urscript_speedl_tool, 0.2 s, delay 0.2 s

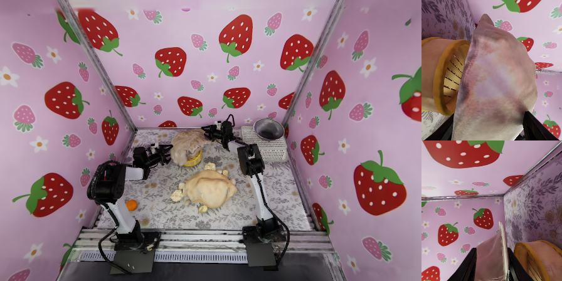R -66 754 724, -89 9 44, 7 100 -6, 35. L -248 756 561, 76 14 63, 6 -99 15, 70. Camera 899, -2 77 64, 100 2 0

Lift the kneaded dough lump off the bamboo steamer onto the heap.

speedl(in_tool([0.003, 0.001, 0.000, 0.01, 0.01, 0.01]), a=5) # right
rq_move(165) # right
speedl(in_tool([0.001, -0.004, 0.002, 0.00, -0.01, -0.01]), a=5) # left
rq_move(69) # left
